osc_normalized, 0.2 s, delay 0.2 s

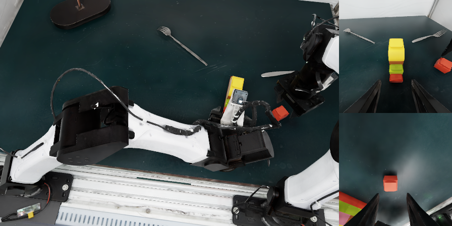R 276 -338 57, -2 -1 -100, -81 -59 2, 52. L 241 -184 50, 88 -14 -46, -17 -99 -1, 61. Camera -106 -56 700, 45 5 -89, 12 -99 1

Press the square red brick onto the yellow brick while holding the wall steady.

[-0.001, 0.002, -0.001, 0.000, 0.000, 0.000, -0.11, 0.000, 0.000, 0.003, 0.000, 0.000, 0.000, -0.31]
